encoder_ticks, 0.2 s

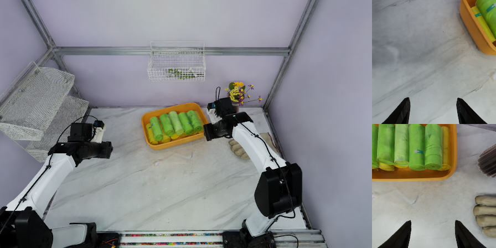R joints 15 95 85 -49 -5 -1, 402 -180 192, 47 21 -86, 31 -95 -7, 56. L joints -1 74 58 -39 2 4, 338 293 167, 56 -5 -83, -9 -100 0, 58. Camera -114 -58 883, 63 -1 -77, -1 -100 0
2218,3126,3011,1496,1996,2037,56,2042,2891,2705,1602,2075,2091,58

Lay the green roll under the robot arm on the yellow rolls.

done
